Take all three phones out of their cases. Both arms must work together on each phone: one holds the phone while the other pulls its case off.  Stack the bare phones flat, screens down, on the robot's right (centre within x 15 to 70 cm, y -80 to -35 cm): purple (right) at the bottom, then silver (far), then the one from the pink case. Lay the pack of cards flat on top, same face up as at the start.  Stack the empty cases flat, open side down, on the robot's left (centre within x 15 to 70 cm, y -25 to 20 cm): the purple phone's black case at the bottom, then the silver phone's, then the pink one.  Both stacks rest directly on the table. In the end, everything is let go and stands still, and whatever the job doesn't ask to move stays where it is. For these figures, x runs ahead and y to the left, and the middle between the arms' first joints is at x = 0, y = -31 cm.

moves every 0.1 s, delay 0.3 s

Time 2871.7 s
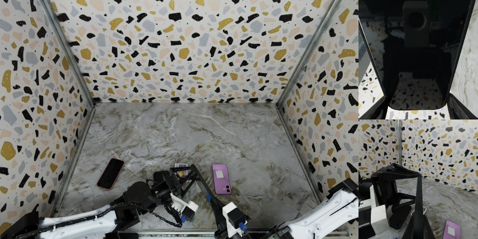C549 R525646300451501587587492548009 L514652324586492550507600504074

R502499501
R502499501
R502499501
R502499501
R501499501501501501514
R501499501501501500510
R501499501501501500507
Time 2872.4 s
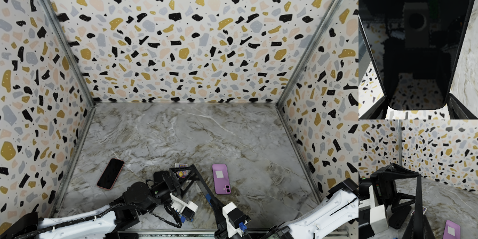C549 R525646300451501587587492548008 L514652323586492550507600504074

L501502501
L501502501
R501500500502501498500 L501502501
R501500501502501498500 L501502501
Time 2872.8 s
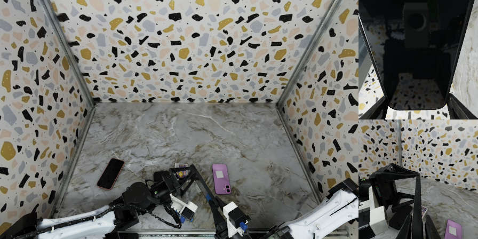C549 R525646300452500588587494548018 L514652323586491550506600507074

R502500501 L501502501
R502500501 L501502501
hold
hold
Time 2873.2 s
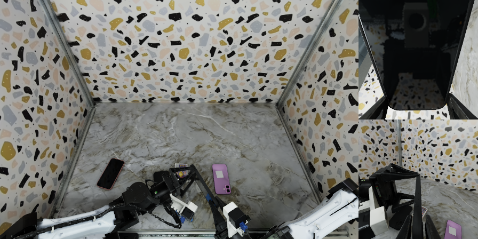C549 R525645300452500588587493548018 L514652323586491550507600506074

hold
hold
hold
hold
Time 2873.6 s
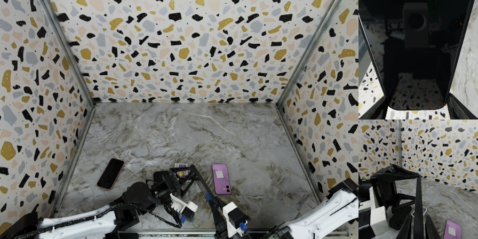C549 R525645300452500588587493548018 L514652323586492550507600504074

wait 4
L502499497
L504499494
L503499496
hold
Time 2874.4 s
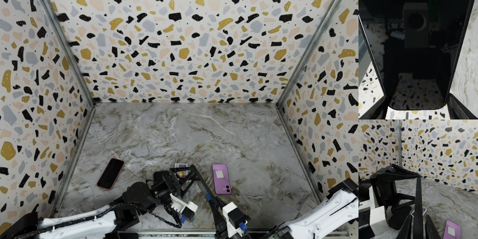C549 R525645300452500588587492548018 L514652323586492550507600504074

L498498503
L498498503
L498498503
L499498502
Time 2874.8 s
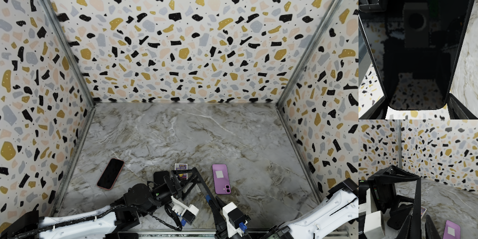C549 R525645300452500588587492548018 L515653321587492548507600504074

L499498501
L500498501
L500498500
L500498499
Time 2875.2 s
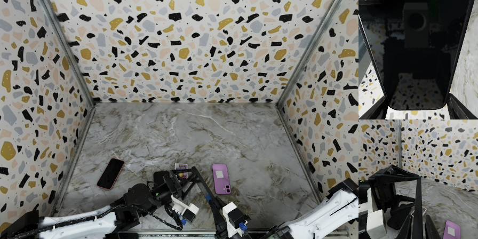C549 R525646300452500588587492548018 L515653322586492550507600504074

L500498499
L500498499
L500498500
hold
L500498500
L500498500
R501499501501501500482 L500498500
R501499501501501500482 L500498500
R501499500501500500493
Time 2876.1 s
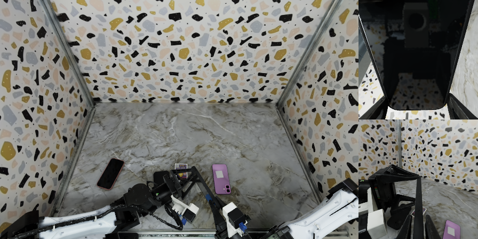C549 R525646300452500588587492548018 L515653322586492550506600504074

R501499500501500500493
R501499500501501500493
L500498500
L500498500
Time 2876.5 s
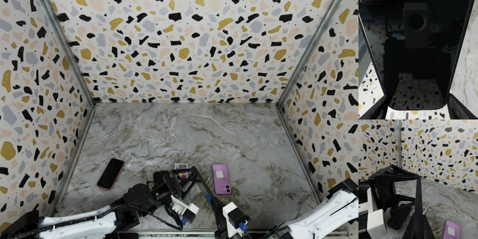C549 R525646300452500588587492548009 L515653322586493550506600504074

L500498500
L500498500
L500498500
hold
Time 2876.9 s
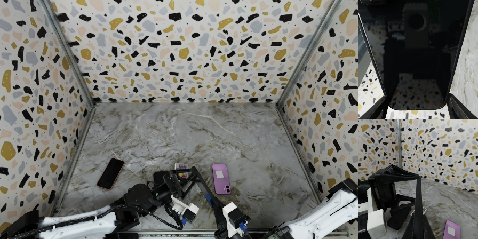C549 R525646300452500588587492548009 L515653322586493550506600504074

hold
L506496504501502500490
L512494508501504500490
L518493512501506499490
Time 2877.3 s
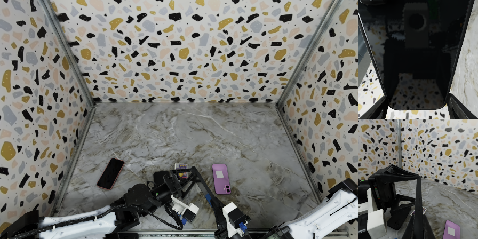C549 R525646300452500588587492548009 L515653322586492550506600504074

L521496513500507498490
R495504497497497500493 L521499513499507498490
R492505493497495501493 L522499512499507498490
R489504490496494502493 L517499508498505499490
R487505488496493503493 L517500507498505500490
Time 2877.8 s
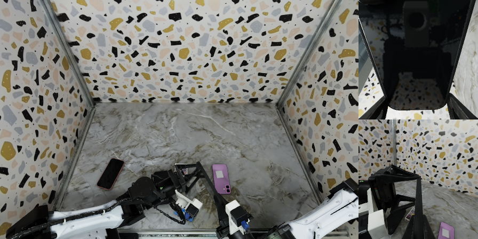C549 R528644302457497590590490543009 L519651326588490546508599507074

R485505486495493503493 L517500508498504500490
R484505485495492504493 L519500509498504500490
R483505483495492504492 L516500507498503500490
R482506481495491505492 L516500506498504501490
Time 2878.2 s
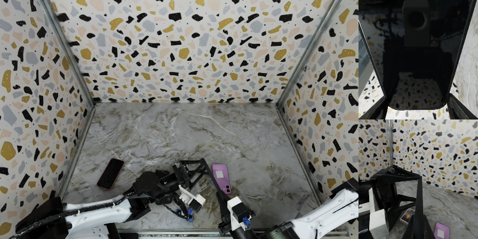C549 R530644305459497591591488540009 L523650328590488542510599508074

R481506481494490505492 L516501506497504501490
R481506480494490505492 L518501507497504501490
R480506479494490505492 L519501506497504501490
R478507478494489506492 L520501506498504502490
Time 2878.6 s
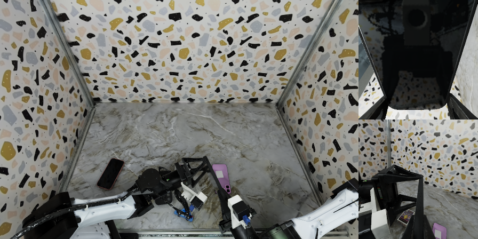C549 R531643306461497592591486538009 L525650330591486539511599509074

R478507477494489506492 L518501505497503502490
R477507476494488506492 L517501504497503502490
R476508475494488506492 L515502503497502502490
R475508475494488507492 L515502503497502503490
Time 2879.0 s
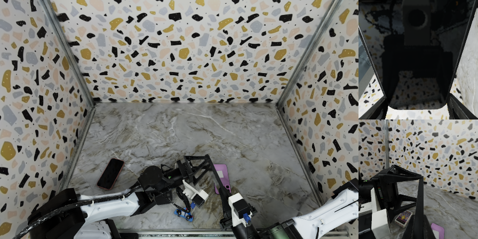C549 R532643307462497593592485537009 L526649331592485537513599509074

R475508475494488507492 L514502502497502503490
R475508475494488507492 L514502502497502503490
R476508475494488507492 L514502503497502503490
R476508475494488507492 L514502503497502502490
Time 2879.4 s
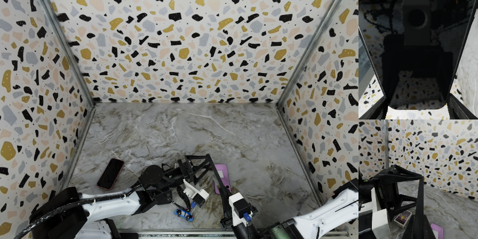C549 R532643307463497593592485537009 L527649332592485537513599509074

R476508475494488506492 L514502502497502502490
R476507475494488506492 L514501502497501502490
R476507475494488506492 L514501503497501502490
R476507475494488506492 L514501503497501502490
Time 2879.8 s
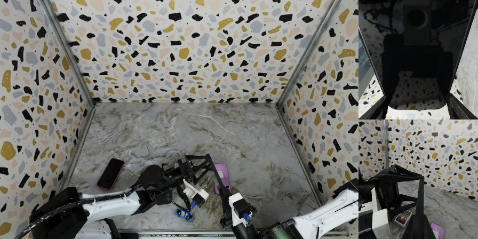C549 R532643307463497593592485536009 L527649332592485536513599509074

R476507475494488506492 L514501503497501502490
R476507475494488506492 L514501503497501502490
R476507475494488506492 L514501502497501502490
R476507475494488506492 L516499504497503502490
R476507475494488506492 L519497505497504503490
R476507475494488506492 L519498505497504502490
R476507475494488506491 L517498504497503502490
R475507474494488506491 L516498504497502502490
R475507474494487505491 L515498503497501502490
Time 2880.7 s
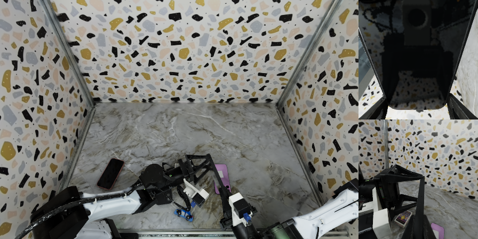C549 R532643307463497593592486536010 L527649332593485535512599509074

R475506474494488505491 L515497503497501502490
R475506474494488505491 L515497503497501501490
R475506474494488505491 L515497503497501501490
R475506474494488505491 L514497503497501501490
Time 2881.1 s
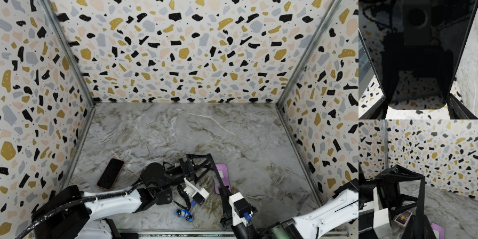C549 R532643307463497593592486536010 L528649332593486534512599509074

R474506473494488505491 L514496503497501501490
R474505473494488505491 L514496503
R474505473495488505491 L513496502
R474506473495488505491 L513497503
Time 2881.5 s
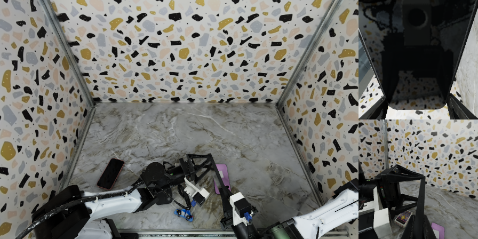C549 R532644307463497593592487536010 L528650332593486534511599509074

R474506473494488505491 L513497502497501501490
R474506473495488505491 L513497503
R474506473495488505491 L513497502
R474506473495488505491 L513497502
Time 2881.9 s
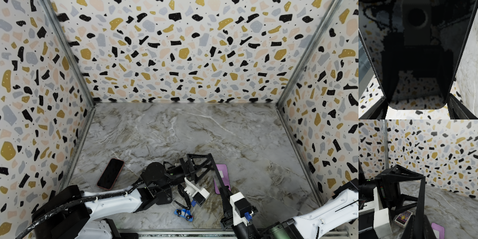C549 R533643307463497593592487536010 L528649332593487534511599509074

R474506473495488505491 L513497503
R474506473495488505491 L515495504498503501490
R474506473495488505491 L517494506498504501490
R474506473495488505491 L517494506498505501490
R474506473495488505490 L516494506497504501490
R474506473494488505490 L514495506497502500490
R474506473494488505490 L513495505497501500490
R474506473495488505490 L513496505497500500490
R474506473495488505490 L513496505497500500490
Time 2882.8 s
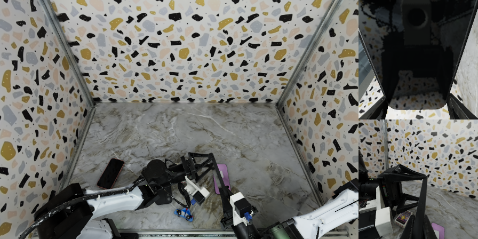C549 R532643307463497593592487536012 L529649332595487530511599509074

R474506473495488505490 L513496505497500500490
R474506474495488505490 L513496505497500500490
R474506473495488505490 L513496505497500500490
R474506473495488505490 L513496505497500500490
R474507474494488505490 L513496505497500500490
R475507474494488505490 L513496505497499500490
R475507474494488505490 L513497505497499501490
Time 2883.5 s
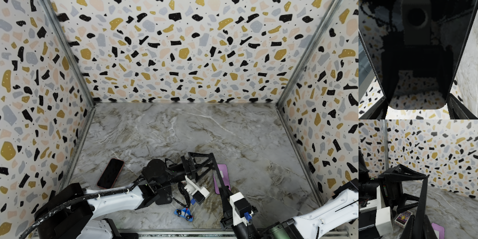C549 R532643307463497593592487536012 L529649332595487529511599509074

R475507474494488505490 L513497505497499501490
R475507474494488505490 L504499500496496501490
R475507474494488505490 L495502494495493501490
R475507474494488505490 L486504489495490501490
R475507475495488504490 L479507485495487501490
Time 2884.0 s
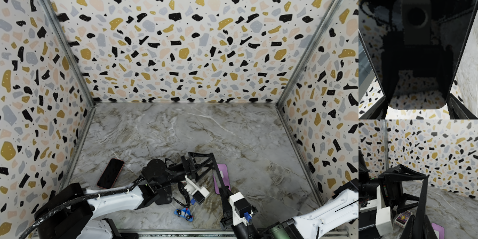C549 R532643307463497593592487536012 L529649332595487529511599509074

R478507479495491503490 L485506491495490500490
R483505484496492503490 L485506492495491500490
R485504487496493502490 L486506492496493500490
R486504488496493502490 L484506489496493500490
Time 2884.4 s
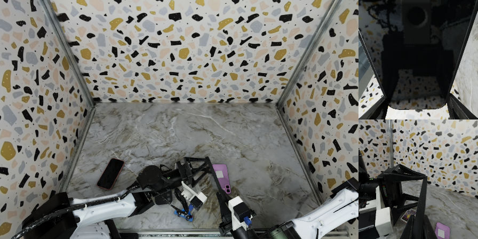C549 R530644304458497591591489541012 L525650329592489536508599508074

R487504489497494501491 L487506492496495499490
R490503491497495501491 L489506493497496499490
R493503494497495500492 L491505494497497499490
R495502495497496500492 L490505494497497499490
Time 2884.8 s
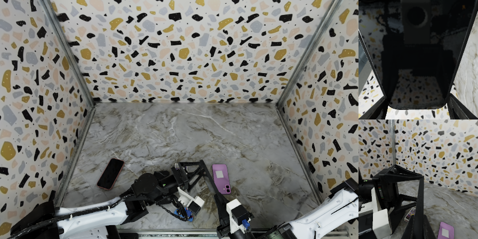C549 R528644302457497590590491543010 L520650326589491544507600507074

R495502497498496500492 L490506494497497499490
R496503498498497499492 L490506494497497499490
R497502499498497499492 L489505495497497498490
R498502501498498499492 L490506495497497498490
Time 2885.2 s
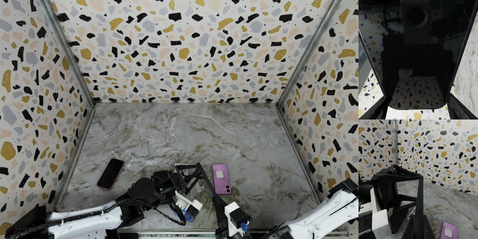C549 R526645301455497589589492545009 L518651324588492547506600507074

R498502501 L492506497497498498490
R499502502 L493505498497499498490
R499502502 L495504499
R499501502 L495504498
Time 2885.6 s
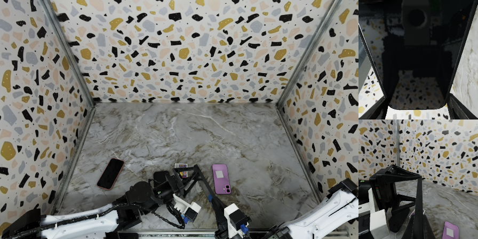C549 R526645300454498589588492546009 L516651323587492550505600507074

L496504498
L496504498
L497503498
L498502499
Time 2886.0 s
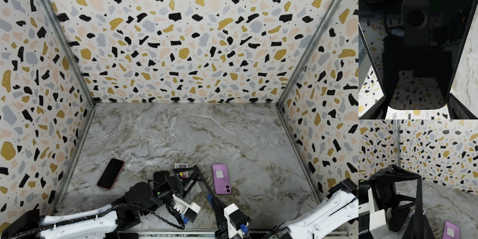C549 R525645300453498588588492547009 L516652322586493550505600506074

hold
hold
hold
R501498500
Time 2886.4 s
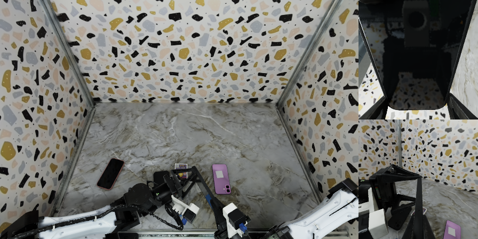C549 R525646300452500588587492548009 L515653322586493550506600505074

R501499500
R501499500 L500499500500500500516
L500499500500500500516
L501500500500500500513
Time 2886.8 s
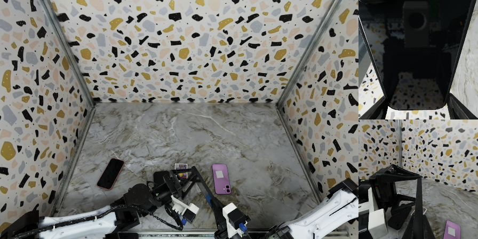C549 R525646300451500587587492548009 L515653322586492550506600505074

L502505500501500503500
L502505500502500504500
L502505500502500504500
L502505500502500504500
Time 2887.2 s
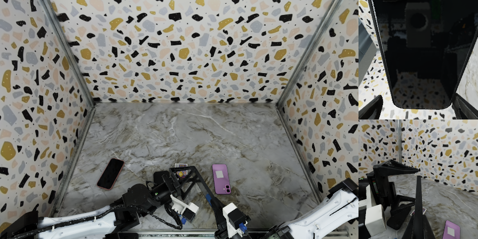C549 R525646300452500588587491548009 L514651322586490550510599503089

L502505501501500504500
L501505501501500503500
L501505501
L502505500
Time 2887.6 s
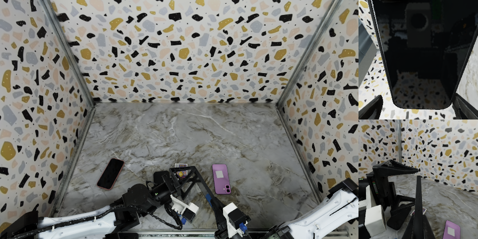C549 R525646300452500588587492548009 L514651322586490550510599504089

L501505500
L501505500
R501498501 L500504501
R501498501 L501504500
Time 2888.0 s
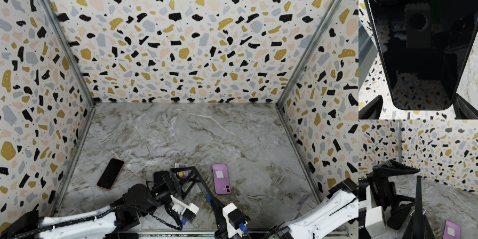C549 R525646300452500588587491548009 L515651322586490550509599505089

R501498501 L500504501
R501498500 L501504500
R501498500 L500504501
R501498500 L500504500
R501498501 L500503501
R501498501 L500503500
R501498501 L500503500
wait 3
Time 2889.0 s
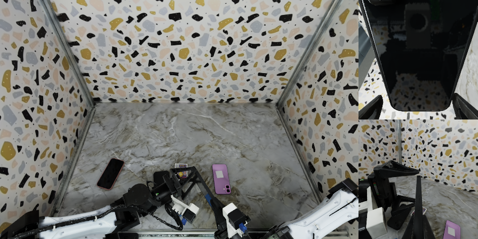C549 R525646300452500588587492548009 L515652322586491550508600505089

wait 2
L496500498
L493501497
L490501495
L490503495
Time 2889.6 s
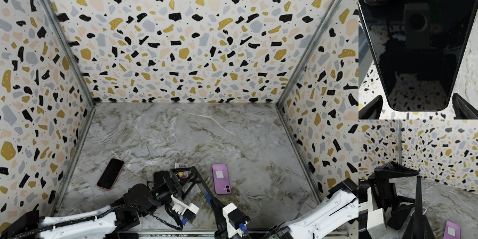C549 R525646300452500588587492548009 L515652322586491550507600505089

L490507495498500501500
L491508495
L492510495497500501500
L495512497490501498500
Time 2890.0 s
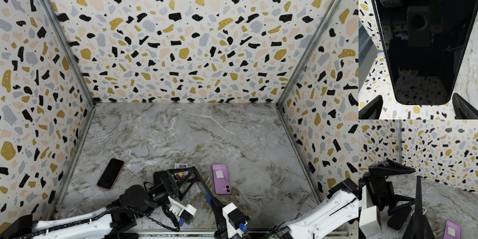C549 R525646300452500588587492548009 L512650321586490550509599506089

L498512498484502494500
L499511499478502490500
L499509500476502488500
L499508500474503487500
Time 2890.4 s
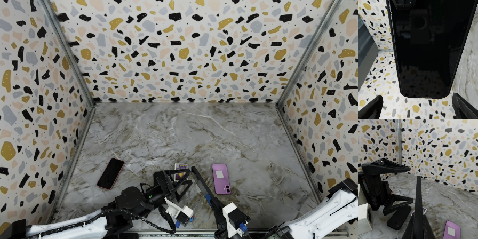C549 R525645300452500588587492548009 L510650319586489549511599502089

L499508500474503487500
L499508500474503487500
L499508500474503486500
L499507500473502486500
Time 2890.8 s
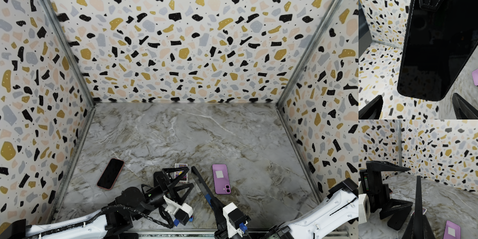C549 R525645300452500588587492548009 L511651319586490549522596481089

L499507500473502486500
L499507500473503486500
L499507501474503486500
L499507500474503486500
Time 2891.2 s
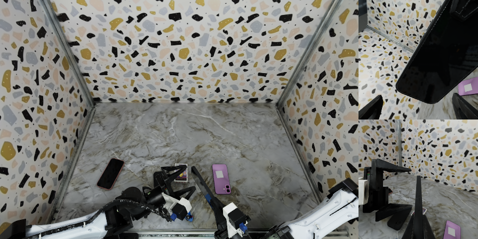C549 R525645300452500588587492548009 L511651319586490549534584458089

L499507500474503486500
L499507500474503486500
L499507501474502486500
L499507500474503486500
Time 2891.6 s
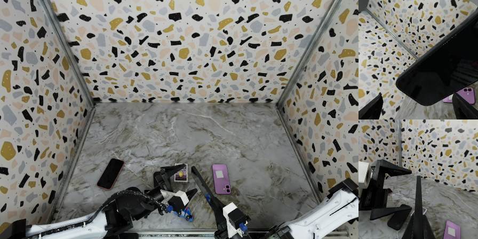C549 R525645300452500588587492548009 L511651319586490549543566438089

L499507500474503486500
L499507500474502486500
L499507500474503486500
L499507501474502486500
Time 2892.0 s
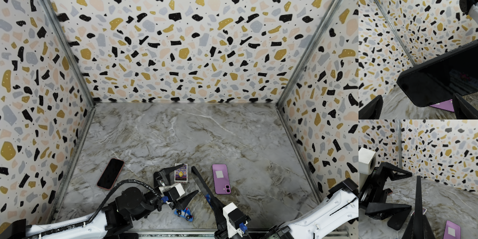C549 R525645300452500588587492548009 L511651319586490550549542423089

L499507501474503486500
L499507500474503486500
L499506500475502486500
L499507500475502487500
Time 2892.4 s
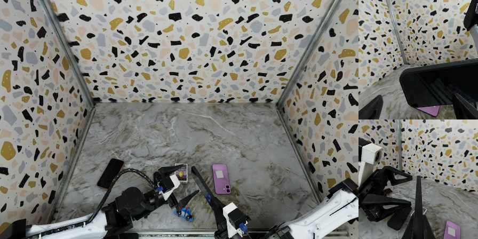C549 R525645300452500588587492548009 L510650319586490550550514415089

L499507501475502487500
L499507501475503487500
L499507500475503487500
L499507500475503486500
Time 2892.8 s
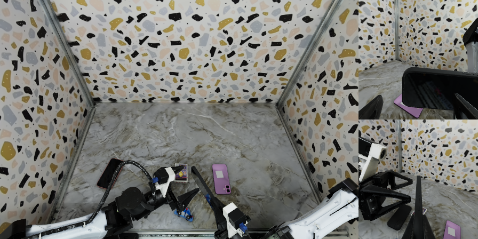C549 R525645300452500588587492548009 L510650319586490550548486414089

L499507500474503486500
L499506500475502486500
L499506500475502487500
L499506501475502487500
